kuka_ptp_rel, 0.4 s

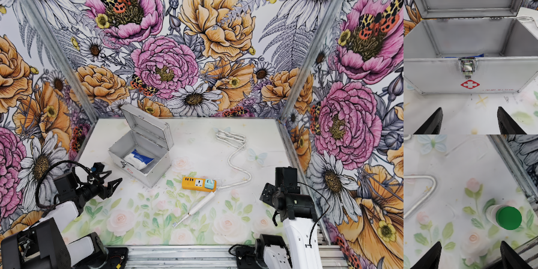R joints -7 41 45 -66 10 20, 169 -354 161, 45 -22 -87, -48 -87 -3, 71. L joints 27 67 18 7 53 37, 288 303 102, 77 -50 -40, -56 -83 -2, 64. Camera -130 -69 868, 65 -1 -76, 0 -100 1

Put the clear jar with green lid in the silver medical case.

R: PTP_REL {A1 -13.08, A2 -0.13, A3 -1.13, A4 1.46, A5 -3.75, A6 -7.56}
R: GRIP(69.8)
L: GRIP(63.6)
